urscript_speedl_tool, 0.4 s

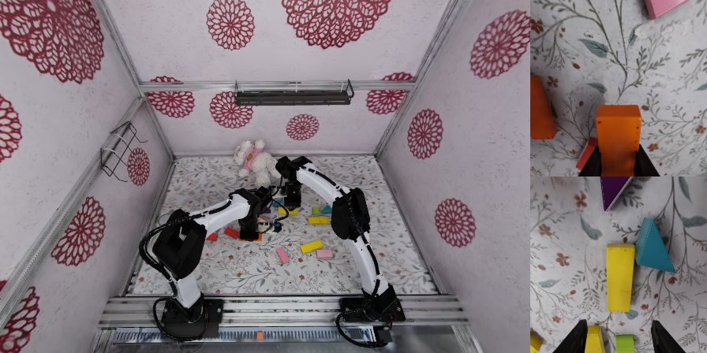R 104 813 524, -1 100 1, 7 -1 100, 54. L -65 813 374, -1 100 -1, -1 -1 -100, 28. Camera 887, -1 77 64, 100 1 0

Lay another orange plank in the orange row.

speedl(in_tool([0.001, -0.001, 0.000, 0.00, 0.00, 0.00]), a=5) # right
rq_move(107) # right
speedl(in_tool([0.000, 0.000, 0.000, 0.00, 0.02, 0.00]), a=5) # left
rq_move(197) # left
